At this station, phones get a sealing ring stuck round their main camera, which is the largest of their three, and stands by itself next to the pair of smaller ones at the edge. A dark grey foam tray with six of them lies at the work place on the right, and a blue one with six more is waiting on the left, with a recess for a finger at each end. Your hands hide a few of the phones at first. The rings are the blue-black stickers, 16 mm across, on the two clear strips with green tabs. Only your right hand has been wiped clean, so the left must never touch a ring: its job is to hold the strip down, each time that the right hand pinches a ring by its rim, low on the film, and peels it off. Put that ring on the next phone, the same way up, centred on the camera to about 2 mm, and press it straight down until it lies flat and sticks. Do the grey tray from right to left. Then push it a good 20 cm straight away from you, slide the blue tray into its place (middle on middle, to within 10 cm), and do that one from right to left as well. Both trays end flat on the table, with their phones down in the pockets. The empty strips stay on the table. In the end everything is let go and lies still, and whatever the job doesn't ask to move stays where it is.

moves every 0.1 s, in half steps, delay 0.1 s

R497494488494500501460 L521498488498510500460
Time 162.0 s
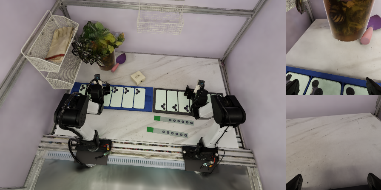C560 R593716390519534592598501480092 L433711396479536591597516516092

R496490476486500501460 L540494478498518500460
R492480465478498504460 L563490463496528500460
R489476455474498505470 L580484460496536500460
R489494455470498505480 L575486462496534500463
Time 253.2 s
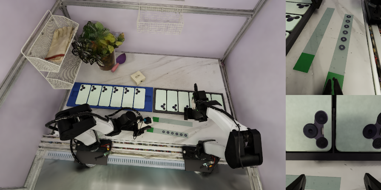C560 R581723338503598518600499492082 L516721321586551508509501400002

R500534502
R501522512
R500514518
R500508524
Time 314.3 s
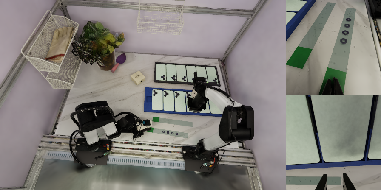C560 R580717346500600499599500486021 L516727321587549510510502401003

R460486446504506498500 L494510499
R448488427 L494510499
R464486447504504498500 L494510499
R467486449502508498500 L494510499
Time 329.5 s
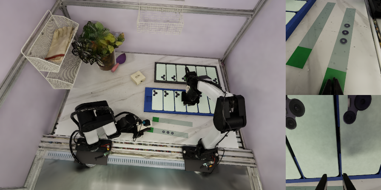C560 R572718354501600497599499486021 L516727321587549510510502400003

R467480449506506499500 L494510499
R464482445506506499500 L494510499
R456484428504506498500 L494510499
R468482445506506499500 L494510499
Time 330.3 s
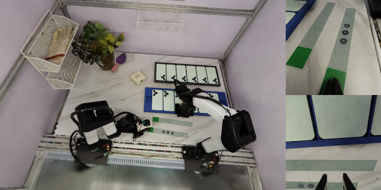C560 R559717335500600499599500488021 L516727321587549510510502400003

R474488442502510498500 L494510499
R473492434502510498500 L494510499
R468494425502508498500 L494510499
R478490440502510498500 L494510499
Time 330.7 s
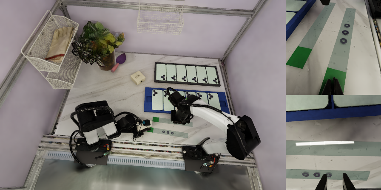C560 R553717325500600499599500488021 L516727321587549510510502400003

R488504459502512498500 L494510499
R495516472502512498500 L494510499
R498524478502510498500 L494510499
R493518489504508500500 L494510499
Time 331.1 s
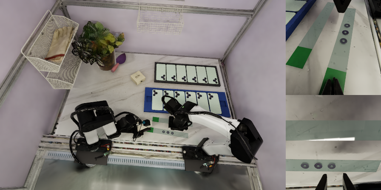C560 R552720318502600497599498485021 L516727321587549510510502400003

R489514495506506501500 L494510499
R489512495506504501500 L494510499
R493512495 L494510499
R495510494 L494510499
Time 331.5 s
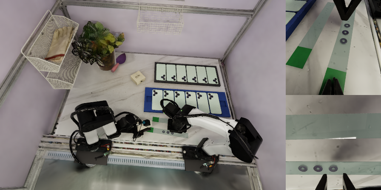C560 R550723317500600498599500484021 L516727321587549510510502400003

R496510496 L494510499
R496508496 L494510499
R498504498 L494510499
L494510499
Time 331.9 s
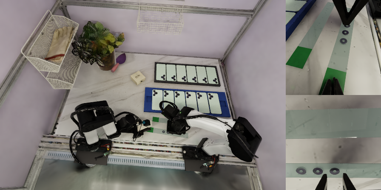C560 R549725316500600499599500484021 L516727321587549510510502400003

L494510499
R502496500 L494510499
R502496500 L494510499
R504496500 L494510499
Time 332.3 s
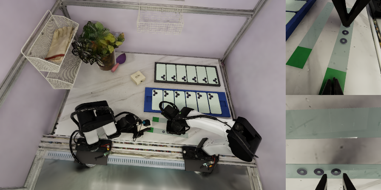C560 R549726316500600499599500483021 L516727321587549510510502400003

R504496502 L494510499
R504496502 L494510499
R504496502 L494510499
R504496502 L494510499
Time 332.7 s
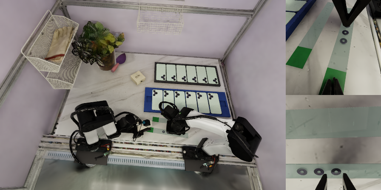C560 R549726316500600500599500483021 L516727321587549510510502400003

R502496502 L494510499
L494510499
L494510499
L494510499
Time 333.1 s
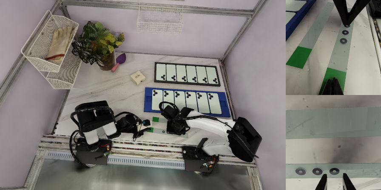C560 R550725316501600500599499483021 L516727321587549510510502400003

L494510499
L494510499
R498504500 L494510499
R500510498 L494510499
R500510500 L494510499
R500514498 L494510499
R500516500 L494510499
R500518500 L494510499
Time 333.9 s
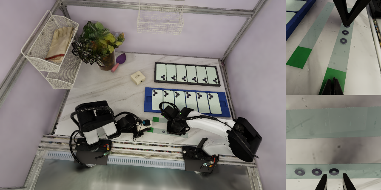C560 R550726315501600500599499483021 L516727321587549510510502400003

R498518500 L494510499
R500520500 L494510499
R500522498 L494510499
R502520498 L494510499
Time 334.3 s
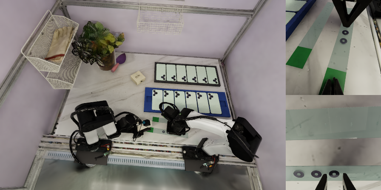C560 R550727316500600500599500483021 L516727321587549510510502400003

R500516498 L494510499
R500512498 L494510499
R502512498 L494510499
R502512496 L494510499
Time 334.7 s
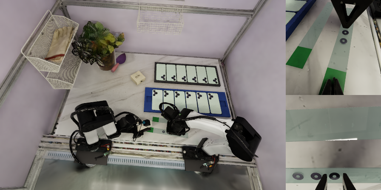C560 R550727316500600500599500483021 L516727321587549510510502400003

R502512498 L494510499
R502510498 L494510499
R500506498 L494510499
R502506498 L494510499
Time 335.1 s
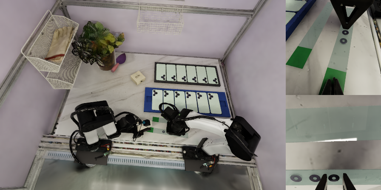C560 R550728315501600500599499483021 L516727321587549509510502400003

R502506498 L494510499
R500504498498500498488 L494510499
R502504498498500498488 L494510499
R500504498498500500494 L494510499
R502506498 L494510499
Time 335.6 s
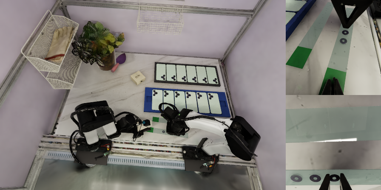C560 R550728315501600500599499483013 L516727321587549509510502400003

R502504498 L494510499
R502504498 L494510499
R500500500498500500504 L494510499
R500494500 L494510499
R500482500 L494510499
R500470500 L494510499
R501428514 L494510499
R505390528 L494510499
R511398553 L494510499
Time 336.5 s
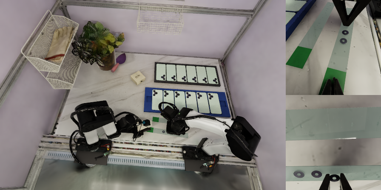C560 R549722318500600501599500483013 L516727321587549509510502400003

R527430564 L494510499
R539466562493496495500 L494510499
R537482567491492495500 L494510499
R528484576496490498500 L494510499
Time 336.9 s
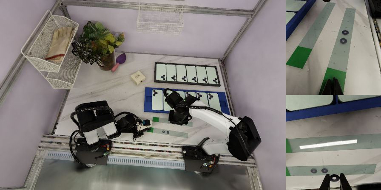C560 R553714329501600500598499480013 L516727321587549509510502400003

R523484584500490500500 L494510499
R521484586500490502500 L494510499
R521484590502492502500 L494510499
R522484592502492502500 L494510499
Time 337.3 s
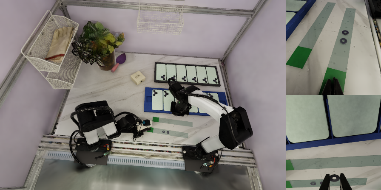C560 R557714343502600499598498480013 L516727321587549509510502400003

R521486590502492502500 L494510499
R524486592502492502500 L494510499
R525486590500494502500 L494510499
R527486588 L494510499
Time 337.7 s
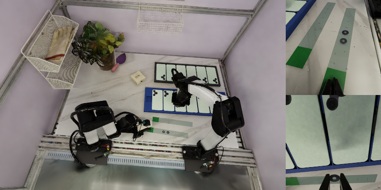C560 R560714358501600500598499481013 L516727321587549509510502400003

R525486584 L494510499
R524488574 L494510499
R520488554 L494510499
R516494543 L494510499
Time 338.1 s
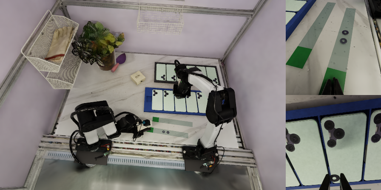C560 R563714372501600501598499482013 L516727321587549509510502400003

R515500533 L494510499
R513504531 L494510499
R513504529 L494510499
R511500525 L494510499
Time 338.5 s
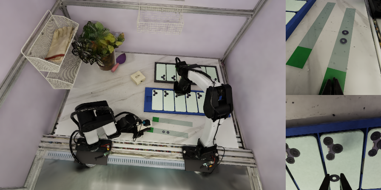C560 R565717376502600499599498483013 L516727321587549509510502400003

R509496525 L494510499
R508496523 L494510499
R508496523 L494510499
R510498523 L494510499
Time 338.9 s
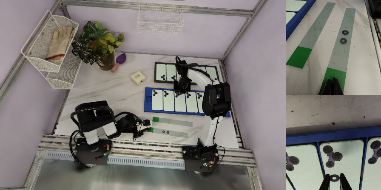C560 R565718379502600499599498484013 L516727321587549509510502400003

R510496519 L494510499
R508492515 L494510499
R505490512 L494510499
R505488510 L494510499
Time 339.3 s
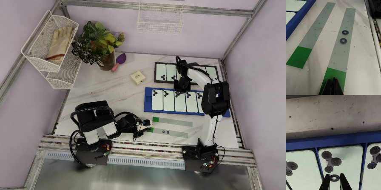C560 R566719380502600499599498484013 L516727321587549509510502400003

R505490510 L494510499
R505490508 L494510499
R503492506 L494510499
R502496500 L494510499
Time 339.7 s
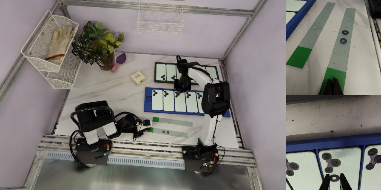C560 R567718381501600500599499483013 L516727321587549509510502400003

L494510499
L494510499
L494510499
L494510499
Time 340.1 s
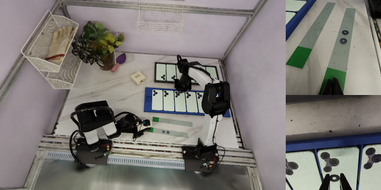C560 R567717381502600499599498484013 L516727321587549509510502400003

R498504502 L494510499
R500512504 L494510499
R500518504 L494510499
R500524504 L494510499
R500528504 L494510499
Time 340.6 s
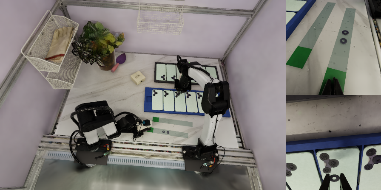C560 R567719381502600498599498484013 L516727321587549509510502400003

R498532500 L494510499
R500530498 L494510499
R500530496 L494510499
R500528498 L494510499
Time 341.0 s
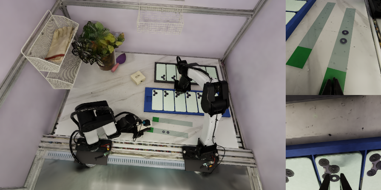C560 R567722382502600499599498484013 L516727321587549509510502400003

R500526496 L494510499
R500526496 L494510499
R500526496 L494510499
R500522496 L494510499
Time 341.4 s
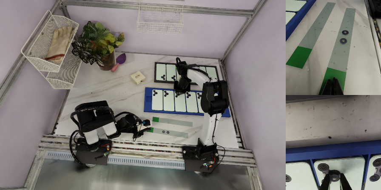C560 R567724382501600499599498484013 L516727321587549509510502400003

R500520496 L494510499
R500516498 L494510499
R500512498 L494510499
R500512498 L494510499
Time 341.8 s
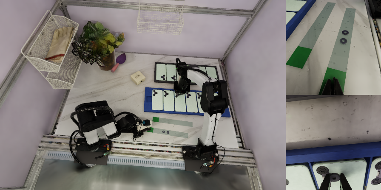C560 R567725381501600499599498484013 L516727321587549509510502400003

R500512498 L494510499
R500510498 L496510498
R500510496 L494510499
R500510498502500500527 L494510499
R500510498502500500527 L494510499
R498510496500500502517 L494510499
R492510499 L494510499
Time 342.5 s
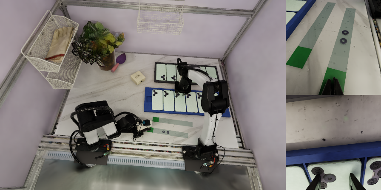C560 R569725381502600499598498482039 L516727321587549509510502400003

R492510499 L494510499
R492510499 L494510499
R492500501 L494510499
R490490503 L494510499
R490474503 L494510499
R490460503 L494510499
R482448480 L494510499
R475444448 L494510499
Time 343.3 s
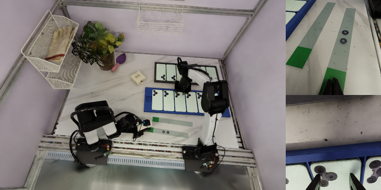C560 R568723382501600499598499482039 L516727321587549509510502400003

R469442433 L494510499
R464446419 L494510499
R463460417 L494510499
R465476409 L494510499
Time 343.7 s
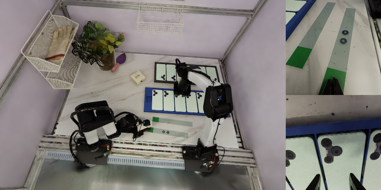C560 R564718371501600498599498485039 L516727321587549509510502400003

R463482413504504500480 L494510499
R462482421508504501480 L494510499
R462480423508504501490 L494510499
R462480425508506503500 L494510499
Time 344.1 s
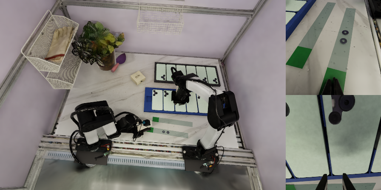C560 R558718355502600496599497486020 L516727321587549509510502400003

R462482423508506501500 L494510499
R464484421508506501500 L494510499
R464486419506508501500 L494510499
R466486421506508503500 L494510499
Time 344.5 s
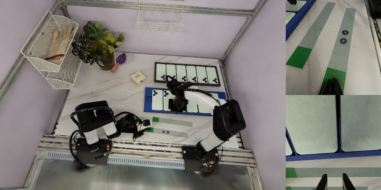C560 R552717342502600497599498487020 L516727321587549509510502400003

R468488421506510503500 L494510499
R468490419504510502500 L494510499
R468494419504510502500 L494510499
R470496425504510502500 L494510499
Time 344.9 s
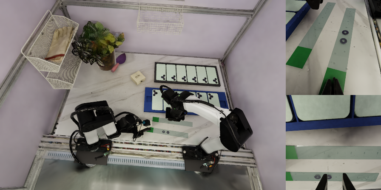C560 R547716329502600499599498488020 L516727321587549509510502400003

R482496444502510502500 L494510499
R488508463504510504500 L494510499
R492518477504510502500 L494510499
R494524479504506502500 L494510499
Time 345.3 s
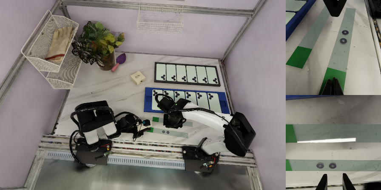C560 R545719321502600498599498486020 L516727321587549509510502400003

R491520487504506504500 L494510499
R491518491504504504500 L494510499
R491516491504504504500 L494510499
R493514491 L494510499
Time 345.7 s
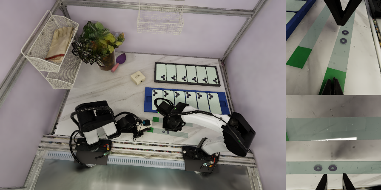C560 R544722319501600499599499484020 L516727321587549509510502400003

R493514491 L494510499
R495514490 L494510499
R495512490 L494510499
R497508492 L494510499
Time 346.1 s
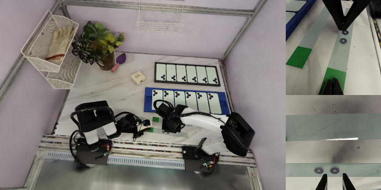C560 R543724318501600499599499484020 L516727321587549509510502400003

R497504494 L494510499
R500502496 L494510499
R501500494 L494510499
R503500494 L494510499
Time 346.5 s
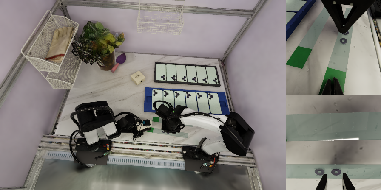C560 R542725318500600500599500484020 L516727321587549509510502400003

R503500494 L494510499
R502500496 L494510499
L494510499
L494510499
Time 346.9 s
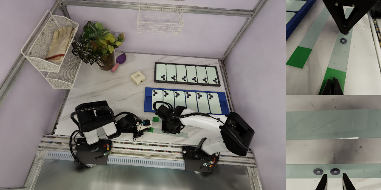C560 R543725317501600499599499483020 L516727321587549509510502400003

L494510499
L494510499
R502504500 L494510499
R504510498 L494510499
R502508498 L494510499
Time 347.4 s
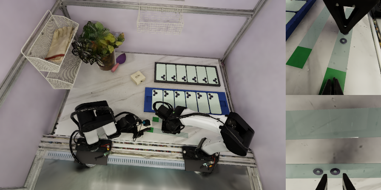C560 R543726316501600499599499483020 L516727321587549509510502400003

R498510500 L494510499
R494512505 L494510499
R496512504 L494510499
R498512504 L494510499
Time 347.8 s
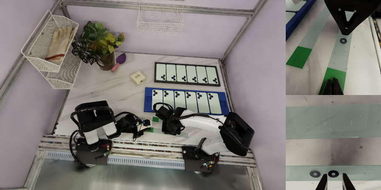C560 R543727316500600499599499483020 L516727321587549509510502400003

R498512504 L494510499
R498510504 L494510499
R500508504 L494510499
R500506502 L494510499
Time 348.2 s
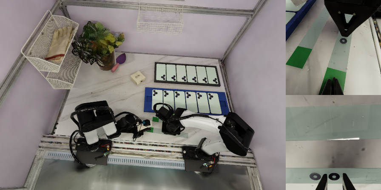C560 R543728316500600500599500483020 L516727321587549509510502400003

R500506502 L494510499
R502506502 L494510499
R502506502 L494510499
R502506502 L494510499
R502504502 L494510499
R502504502500500496488 L496510498
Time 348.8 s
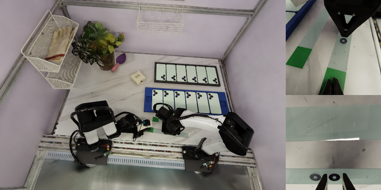C560 R543728316500600500599500483020 L516727321587549509510502400003

R502504500500500496488 L494510499
R502504500500500498495 L494510499
R502504500 L494510499
R502504500 L494510499
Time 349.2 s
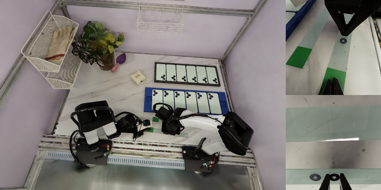C560 R543728316500600500599500483013 L516727321587549509510502400003

R502504500 L494510499
R502500500500500498504 L494510499
R500494500 L494510499
R500482500 L494510499
R498470502 L494510499
R497430514 L494510499
R499392526 L494510499
R502398554 L494510499
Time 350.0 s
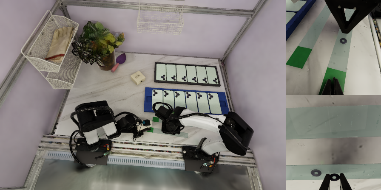C560 R542722318501600500599499483013 L516727321587549509510502400003

R513428571 L494510499
R525462572495498494500 L494510499
R523482572495494492500 L494510499
R516486579498492496500 L494510499
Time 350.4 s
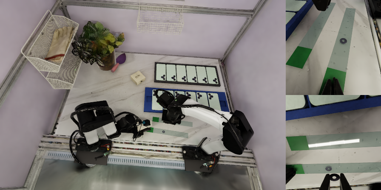C560 R543714330501600500598499479013 L516727321587549509510502400003

R511484585500490500500 L494510499
R509484590502492502500 L494510499
R507486592502492502500 L496510498
R507486590502492500500 L494510499
